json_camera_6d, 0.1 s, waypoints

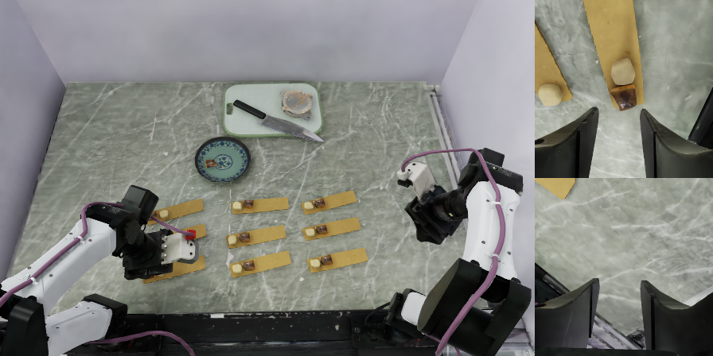R 345 112 910, -32 27 91, 65 -63 42, 40. L -271 201 941, 21 49 85, 10 85 -52, 41. Camera 955, 3 -52 -85
{"right": {"position": [0.345, 0.112, 0.910], "rotation": [-0.688, -0.725, -0.028, 0.651, -0.634, 0.416], "gripper": 0.040}, "left": {"position": [-0.271, 0.201, 0.941], "rotation": [0.972, -0.195, -0.129, 0.102, 0.851, -0.515], "gripper": 0.041}}

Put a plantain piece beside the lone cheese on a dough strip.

{"right": {"position": [0.345, 0.112, 0.910], "rotation": [-0.687, -0.726, -0.026, 0.654, -0.633, 0.415], "gripper": 0.040}, "left": {"position": [-0.271, 0.204, 0.942], "rotation": [0.952, -0.300, -0.064, 0.229, 0.834, -0.502], "gripper": 0.041}}
